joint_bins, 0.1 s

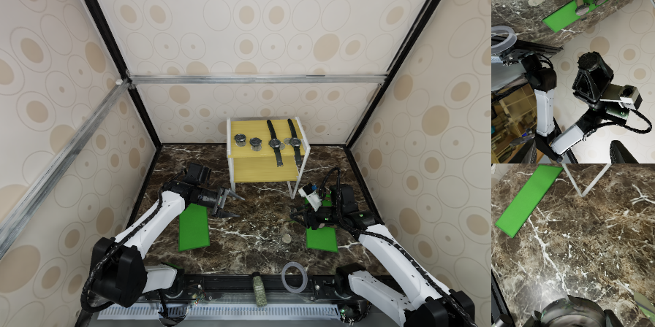R joints 14 54 37 -33 -39 -9, 219 -141 174, 32 74 -59, 69 -61 -39, 44. L joints -19 74 56 -43 64 -89, 215 73 234, -8 -92 -38, 83 -27 48, 55. Camera -119 53 876, 64 0 -77, 0 -100 1

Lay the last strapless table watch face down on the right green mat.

122 132 131 117 132 116 104 130 129 129 125 129 131 147
